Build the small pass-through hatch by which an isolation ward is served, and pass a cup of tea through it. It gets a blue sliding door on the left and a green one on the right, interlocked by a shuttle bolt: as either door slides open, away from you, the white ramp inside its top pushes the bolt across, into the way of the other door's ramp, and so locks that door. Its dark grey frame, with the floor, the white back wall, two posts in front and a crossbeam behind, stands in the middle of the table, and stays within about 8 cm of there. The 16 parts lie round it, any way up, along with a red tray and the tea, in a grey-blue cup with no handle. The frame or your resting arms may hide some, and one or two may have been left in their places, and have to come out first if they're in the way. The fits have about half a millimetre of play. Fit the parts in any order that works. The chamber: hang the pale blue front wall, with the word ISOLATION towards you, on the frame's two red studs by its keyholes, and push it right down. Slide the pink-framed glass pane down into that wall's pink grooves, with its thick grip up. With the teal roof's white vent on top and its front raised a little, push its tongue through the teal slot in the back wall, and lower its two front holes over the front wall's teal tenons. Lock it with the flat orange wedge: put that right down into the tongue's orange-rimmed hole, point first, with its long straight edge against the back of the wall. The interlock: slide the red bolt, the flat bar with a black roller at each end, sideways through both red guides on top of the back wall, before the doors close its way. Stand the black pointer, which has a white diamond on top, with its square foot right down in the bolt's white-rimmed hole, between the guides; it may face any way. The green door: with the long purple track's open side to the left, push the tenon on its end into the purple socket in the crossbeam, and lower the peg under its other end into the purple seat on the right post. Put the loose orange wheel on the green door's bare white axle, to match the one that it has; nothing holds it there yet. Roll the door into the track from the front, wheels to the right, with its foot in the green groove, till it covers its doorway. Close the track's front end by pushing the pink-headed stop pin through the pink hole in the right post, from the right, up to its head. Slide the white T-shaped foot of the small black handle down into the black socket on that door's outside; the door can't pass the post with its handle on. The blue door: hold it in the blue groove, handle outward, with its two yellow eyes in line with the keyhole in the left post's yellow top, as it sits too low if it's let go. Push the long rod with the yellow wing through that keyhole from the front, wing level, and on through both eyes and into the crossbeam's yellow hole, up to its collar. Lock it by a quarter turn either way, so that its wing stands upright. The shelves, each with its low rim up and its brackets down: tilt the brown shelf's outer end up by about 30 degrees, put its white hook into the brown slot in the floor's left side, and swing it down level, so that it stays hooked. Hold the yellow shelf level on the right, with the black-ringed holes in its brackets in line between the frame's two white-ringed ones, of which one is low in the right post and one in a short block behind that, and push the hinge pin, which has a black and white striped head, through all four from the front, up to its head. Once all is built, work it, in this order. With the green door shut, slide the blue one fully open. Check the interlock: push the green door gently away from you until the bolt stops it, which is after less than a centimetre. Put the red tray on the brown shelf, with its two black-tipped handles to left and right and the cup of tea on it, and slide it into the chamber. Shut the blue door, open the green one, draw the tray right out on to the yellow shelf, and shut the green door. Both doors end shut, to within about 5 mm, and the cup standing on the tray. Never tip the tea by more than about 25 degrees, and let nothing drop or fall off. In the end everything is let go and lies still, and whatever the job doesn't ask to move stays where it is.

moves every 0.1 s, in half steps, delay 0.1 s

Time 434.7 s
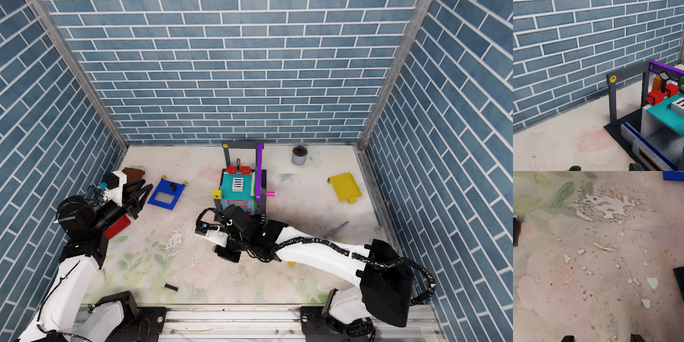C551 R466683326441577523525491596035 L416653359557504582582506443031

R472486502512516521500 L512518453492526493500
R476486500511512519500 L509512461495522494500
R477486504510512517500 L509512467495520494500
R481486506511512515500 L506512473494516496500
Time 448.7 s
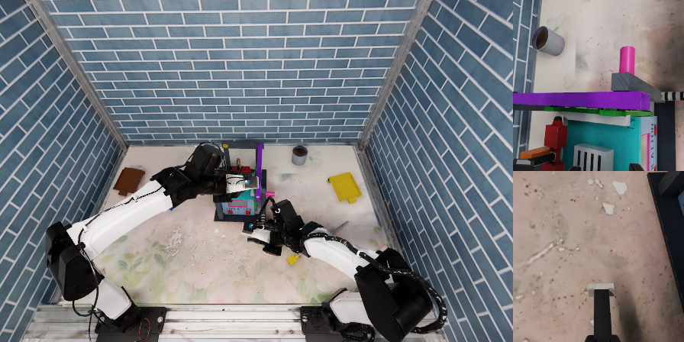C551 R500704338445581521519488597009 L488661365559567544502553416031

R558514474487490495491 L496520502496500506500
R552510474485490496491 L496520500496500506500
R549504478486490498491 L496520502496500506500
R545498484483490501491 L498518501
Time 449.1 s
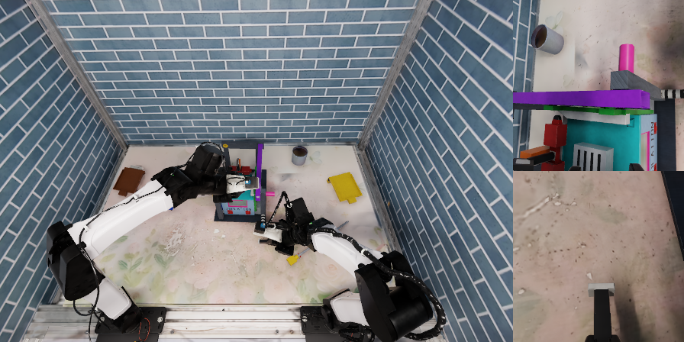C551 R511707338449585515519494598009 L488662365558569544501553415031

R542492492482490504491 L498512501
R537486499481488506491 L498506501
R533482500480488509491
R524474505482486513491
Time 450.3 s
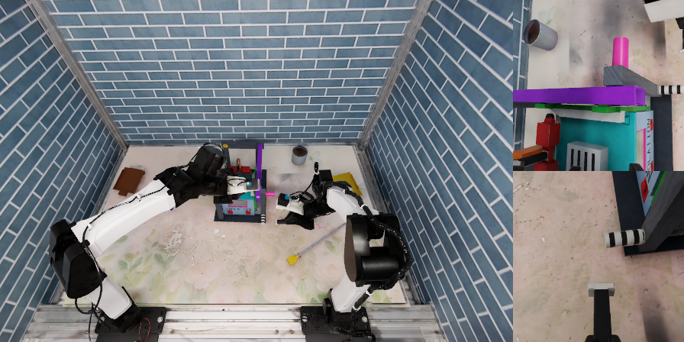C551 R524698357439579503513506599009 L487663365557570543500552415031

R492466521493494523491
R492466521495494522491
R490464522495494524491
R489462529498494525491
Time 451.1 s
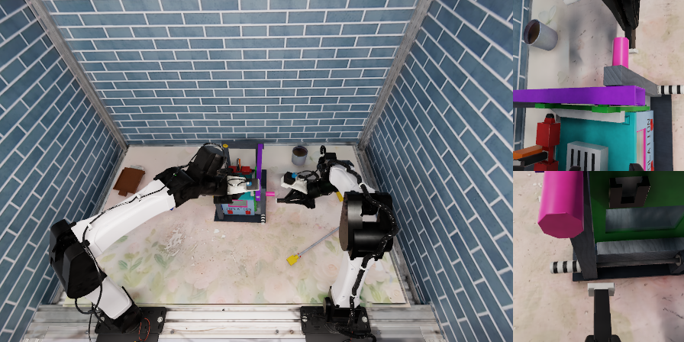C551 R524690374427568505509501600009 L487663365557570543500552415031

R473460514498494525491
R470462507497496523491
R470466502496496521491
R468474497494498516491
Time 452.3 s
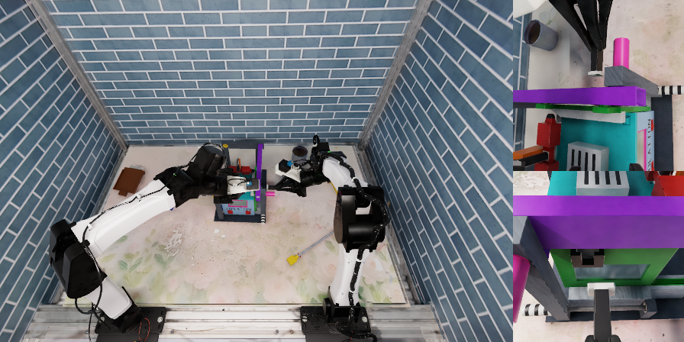C551 R515684380420560506506498600009 L487663365557570543500552415031

R481492482493500508491
R487488482493500508491
R489488481493498508491
R489488481493498508491
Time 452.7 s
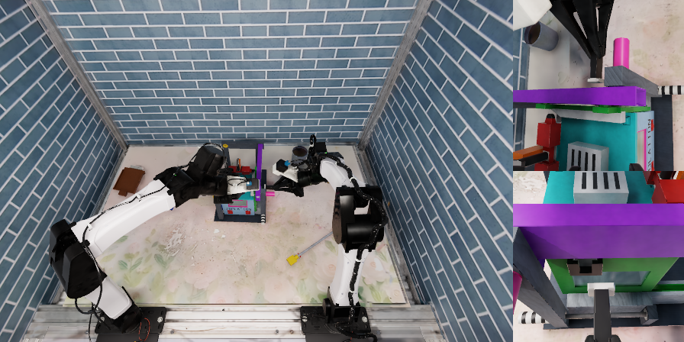C551 R514685380420560506507498600009 L487663365557570543500552415031

R488488479493498508491
R491488480494498505491
R493490484495500504491
R497486488
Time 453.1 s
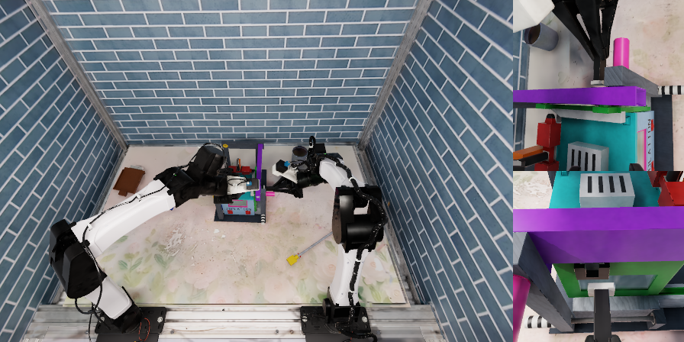C551 R513685378419558504506502600009 L487663365557570543500552415031

R499488494
R500490500
hold
hold
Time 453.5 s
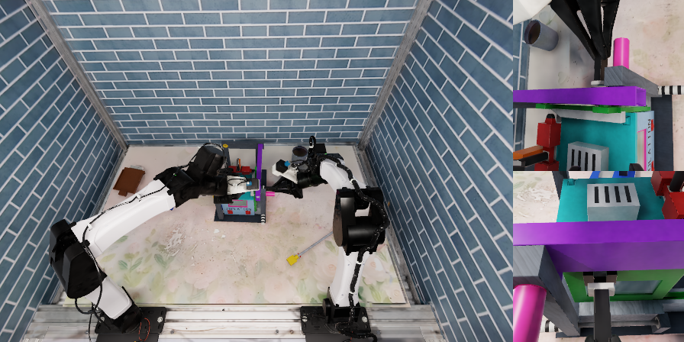C551 R513683378418557504507502600009 L487663365557570543500552415031

hold
R498502501501500497491
R498502501500500496491
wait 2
R496502502
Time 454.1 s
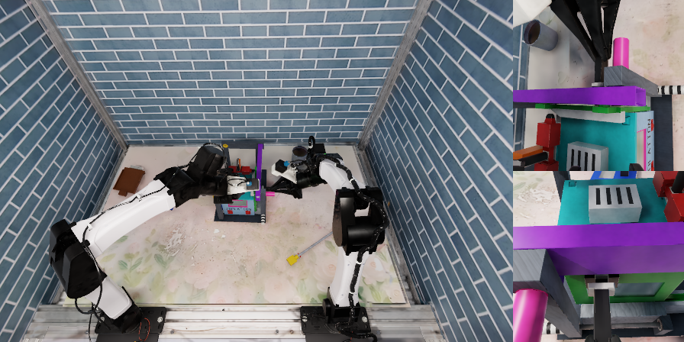C551 R512683377418557504506502600009 L487663365557570543500552415031

R490502502
R485502505
R485502505
R485504507
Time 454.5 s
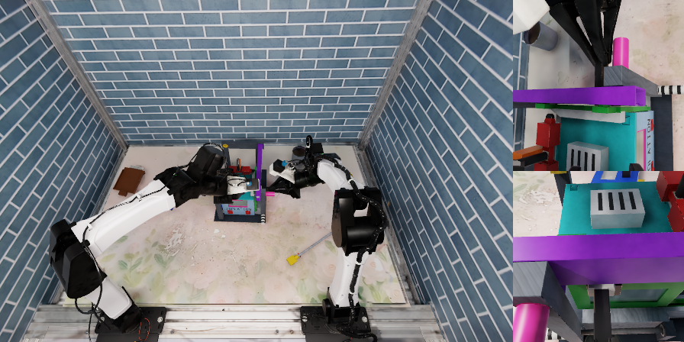C551 R510683377418558503506503600009 L487663365557570543500552415031

R485504507
R490504507
R490504507
R490504507
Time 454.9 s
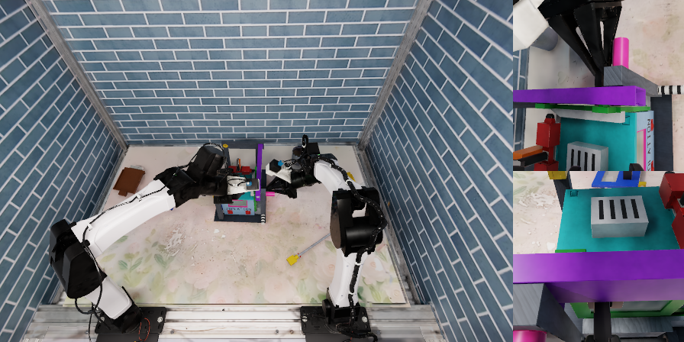C551 R507683377418558503506503600009 L487663365557570543500552415031

R494504505
R498504505
R501504506
R501504506
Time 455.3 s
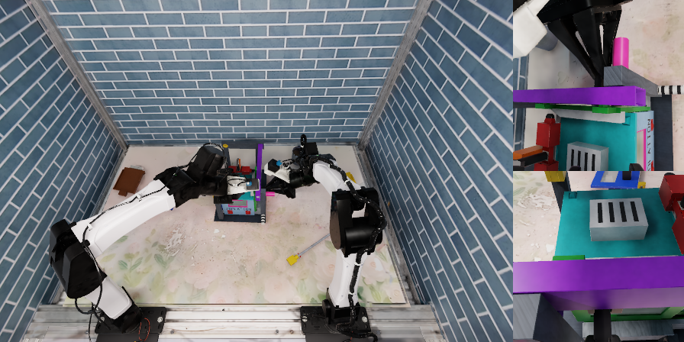C551 R507683377418558503506504600009 L487663365557570543500552415031

R501508506505500496491
R501510506505500496491
R502512505
R504514505
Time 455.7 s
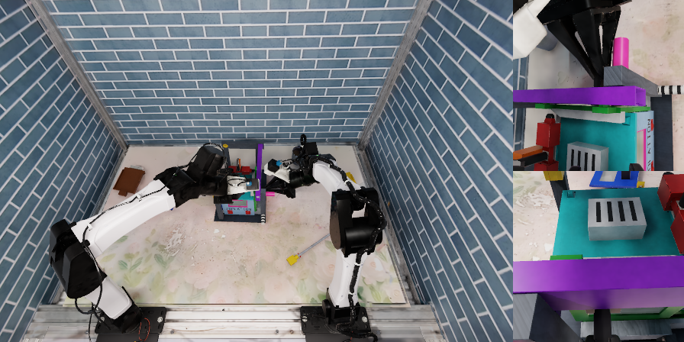C551 R507683378419558504507503600009 L487663365557570543500552415031

R504514505
R504514505
R504512505
R504512505
R504512505
R503512503
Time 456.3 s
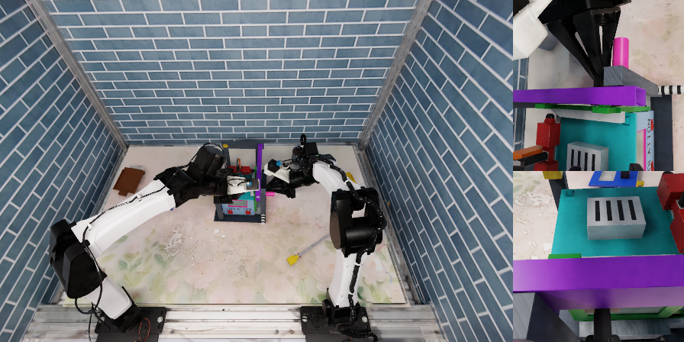C551 R507683378419558504507502600009 L487663365557570543500552415031

R503510503
R501510502
R501508502
R500506500
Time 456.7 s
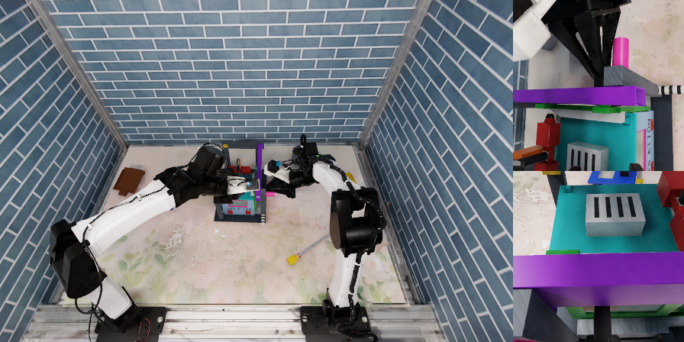C551 R507684378420559505506501600009 L487663365557570543500552415031

R500506500
R500506500
R500506500
R500506500
R500506500
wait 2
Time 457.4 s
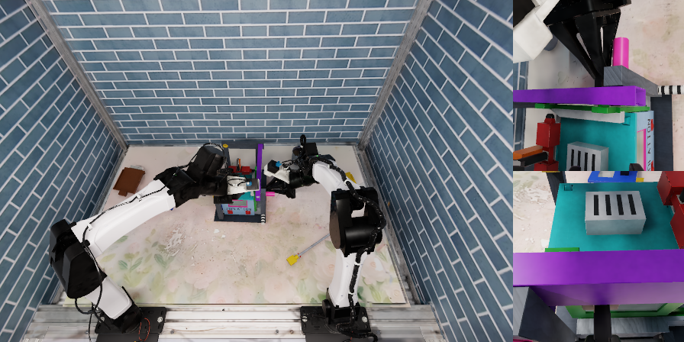C551 R507684378420559504506501600009 L487663365557570543500552415031

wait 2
R497502499
R495506498
R497510499
R498512501
R498510501
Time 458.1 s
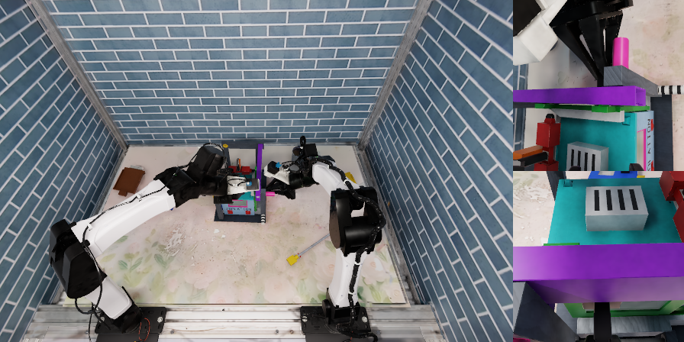C551 R507686378420559504506502600009 L487663365557570543500552415031

R498510501
R501508502
R502508504
R502504504
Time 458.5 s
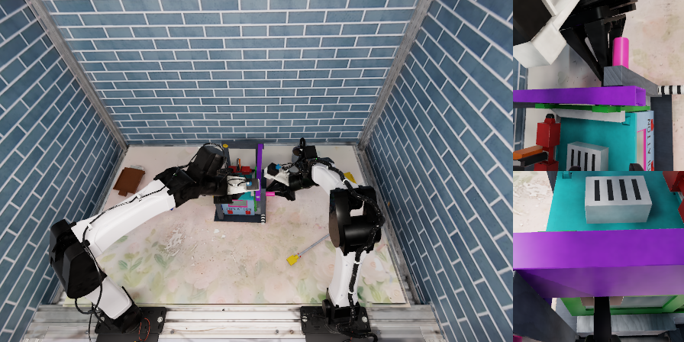C551 R507688378420559504506502600009 L487663365557570543500552415031

R501504502
R500504500
hold
R500504500
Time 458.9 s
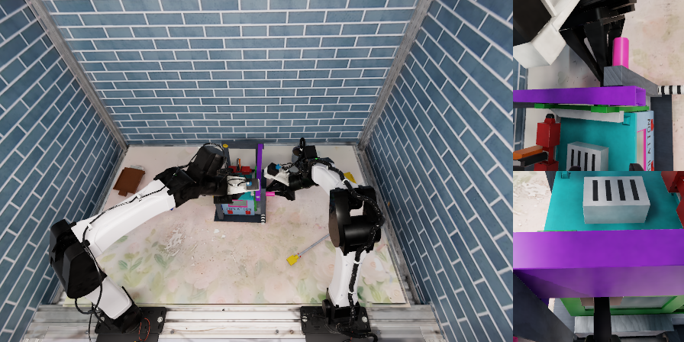C551 R507688378419559504506501600009 L487663365557570543500552415031

R502504499
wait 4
R499504498
hold
hold
R502504499499502498515
R502504499499502498515
R502502499499502498513
R500490504
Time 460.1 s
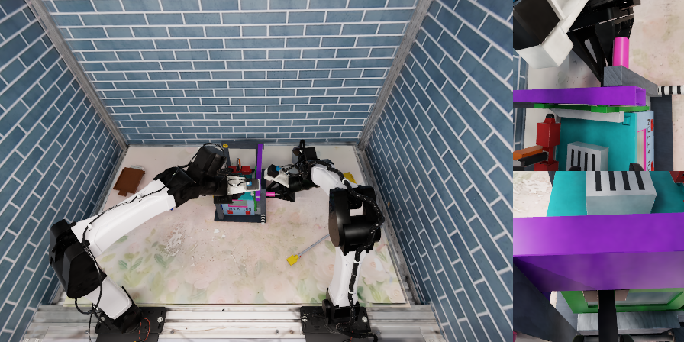C551 R507690378420560504506503600023 L487663365557570543500552415031

R498486505
R498484505
R509478505 L490502516502496505517
R521472504 L477504532505492511517
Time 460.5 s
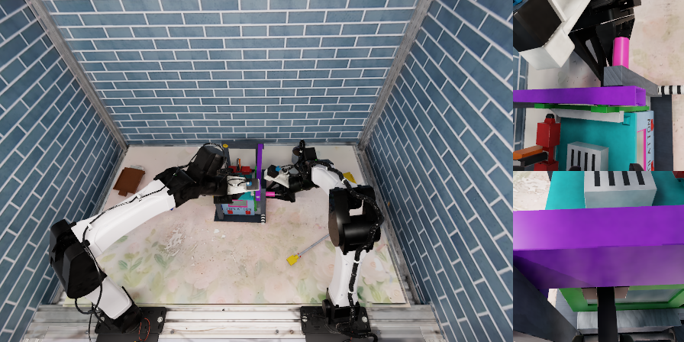C551 R507690378420560504507503600023 L487663365557570543500552415039

R529464500 L464496556510486517509
R538460501 L451490577513482525500
R534460498 L448488585514482527500
R532458494 L440496580512480532500
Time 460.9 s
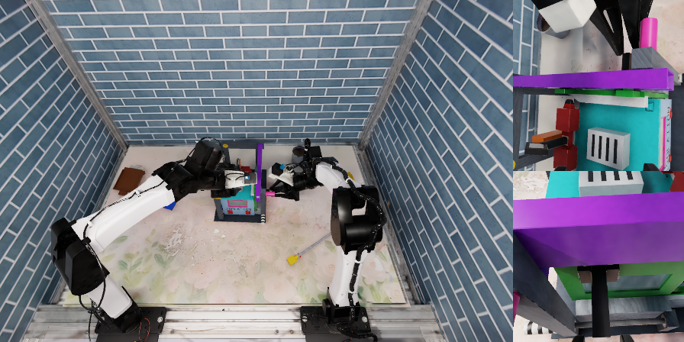C551 R513688378421561505509503600023 L483660373550570551503558418047

R531458490 L429502572509480535500
R531456490503496503500 L423502572507480539500
R522464490 L440506551504486529500
R517460484498500501500 L435514545501486530500
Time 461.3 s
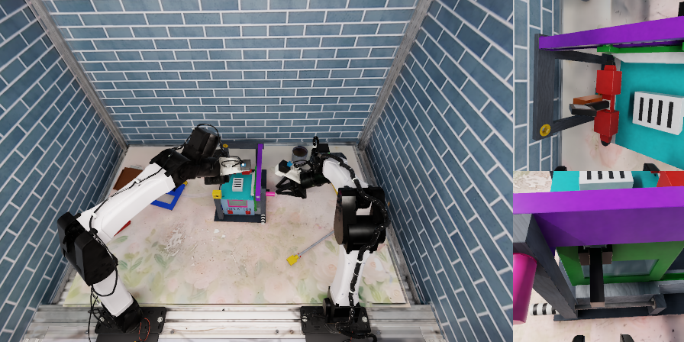C551 R518684378421561505508503600023 L473657384535572560503563422047

R516456477493504499500 L426522540496486535500
R519448474491506495500 L415518550496484539500
R522436470494510492500 L403522548494484540500
R520428467492512488500 L396532538489484543500
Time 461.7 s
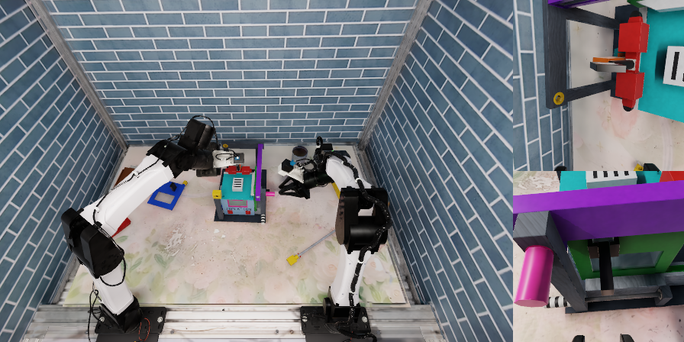C551 R520682376422563503511508599023 L464657390523575562501563423047

R518430463492514488500 L399536528487486543500
R517436455486518484500 L401540523484488542500
R516442449483522481500 L400546517480490544500
R515450445480522480500 L405546512479492540500
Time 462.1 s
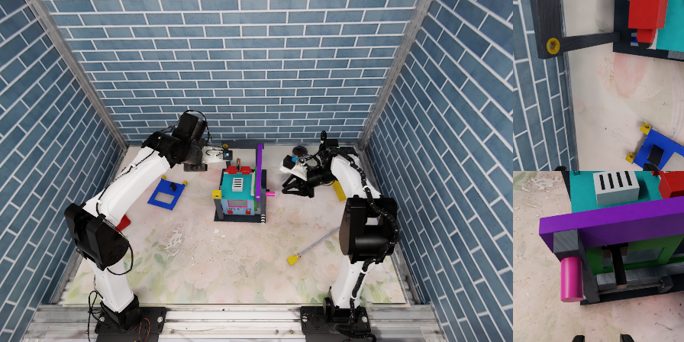C551 R522674371427568506519511598023 L451660394505581559496559419047

R515460441478524479500 L407552507475494542500
R515472436473526479500 L407556503472496541500
R510482440474524481500 L417554500473496538500
R510488440474526481500 L416560499471498537500
